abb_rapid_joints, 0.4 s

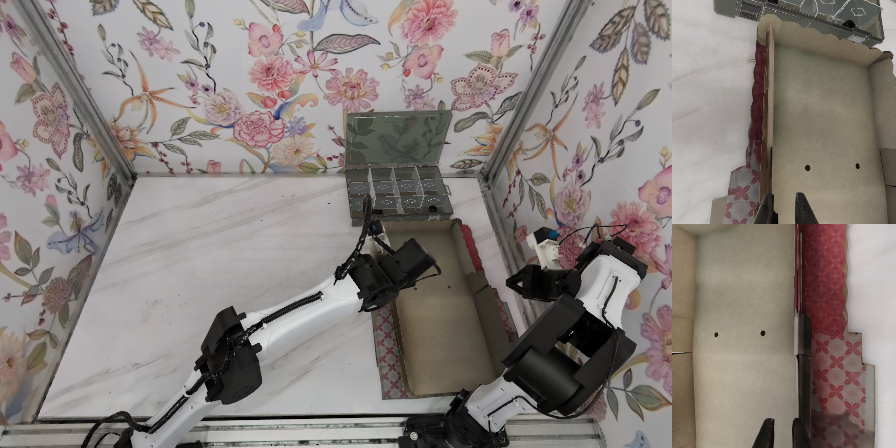R joints -52 91 71 -67 -35 -44, 253 -472 160, 49 33 -81, -3 -92 -39, 12. L joints -65 141 136 -50 -25 -64, 318 -211 156, 62 -29 -73, -1 -93 36, 13. Camera -108 -28 900, 60 -8 -79, -11 -99 2
T_ROB_R: MoveAbsJ [-51.7,91.3,71.5,-66.9,-34.9,-43.6], vmax, fine, tool0;
T_ROB_R: g_MoveTo 11.9;
T_ROB_L: MoveAbsJ [-65.5,141.0,136.1,-50.2,-25.4,-64.1], vmax, fine, tool0;
T_ROB_L: g_MoveTo 12.9;

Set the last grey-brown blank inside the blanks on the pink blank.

T_ROB_R: MoveAbsJ [-51.9,91.0,72.1,-67.3,-35.1,-43.9], vmax, fine, tool0;
T_ROB_R: g_MoveTo 11.4;
T_ROB_L: MoveAbsJ [-65.5,141.0,136.1,-50.3,-25.4,-64.1], vmax, fine, tool0;
T_ROB_L: g_MoveTo 12.5;
